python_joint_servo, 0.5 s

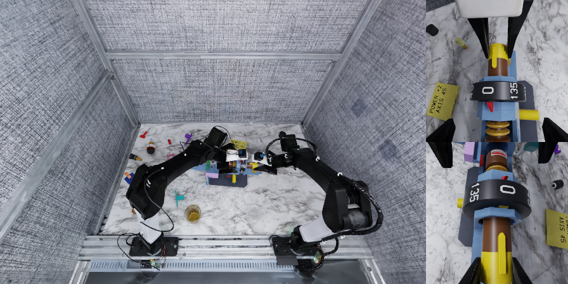R joints 6 89 60 -38 -44 -75, 321 -156 140, 22 71 -67, 97 -8 23, 30. L joints -38 104 84 -31 28 52, 320 -49 173, 14 -70 -70, -96 7 -27, 89. Camera -132 55 878, 63 0 -78, 0 -100 0
right.servo_j([0.099, 1.551, 1.051, -0.664, -0.761, -1.315])
right.gripper.move(0.030)
left.servo_j([-0.664, 1.821, 1.460, -0.545, 0.486, 0.899])
left.gripper.move(0.089)

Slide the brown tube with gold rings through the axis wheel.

right.servo_j([0.171, 1.550, 1.046, -0.595, -0.720, -1.215])
right.gripper.move(0.016)
